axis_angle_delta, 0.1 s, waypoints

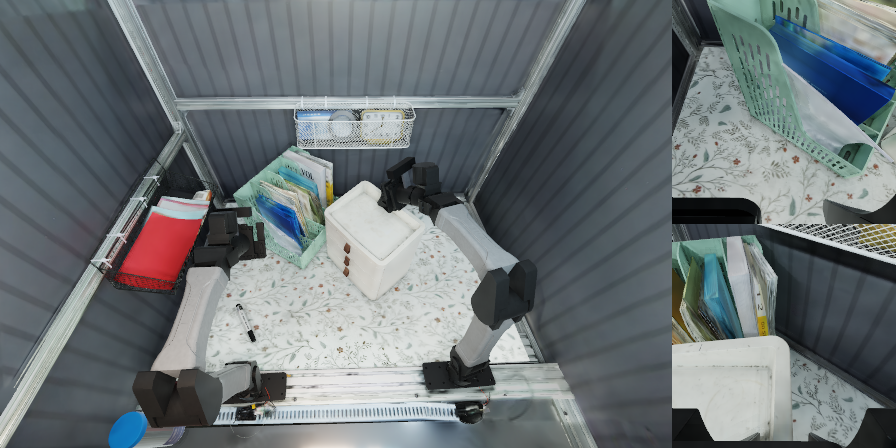R 485 -137 255, 71 52 -47, 60 -80 2, 41. L 336 296 223, 73 -2 -68, -1 -100 2, 74. Camera -107 54 899, 62 -3 -79, -6 -100 -1

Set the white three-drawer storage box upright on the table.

right position: -0.5 0.0 -1.7; rotation: -0.05 1.00 -0.05 2.3; gripper: 0.0
left position: 0.0 0.0 0.0
